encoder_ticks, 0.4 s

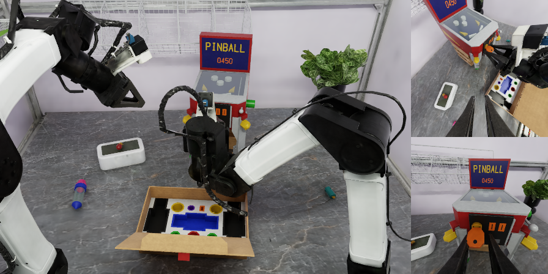R joints 59 105 54 49 64 2, 360 -13 210, 99 -11 -2, -11 -99 1, 33. L joints -11 84 92 -65 33 40, 322 146 293, 33 -62 -71, -88 -47 0, 15. Camera -357 22 678, 81 -3 -58, -4 -100 0
2716,3248,2662,2603,2779,2070,33,1924,3005,3098,1310,2428,2506,15

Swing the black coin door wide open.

2663,3079,2485,2643,2480,2044,32,1924,3005,3098,1310,2428,2506,15
